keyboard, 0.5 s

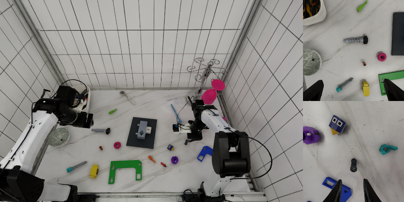R 202 808 424, -17 98 1, 8 1 100, 36. L -341 662 429, 4 94 34, 99 1 -13, 94. Camera 893, -1 76 65, 100 1 0

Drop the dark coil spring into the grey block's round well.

R> a3 f22 e1
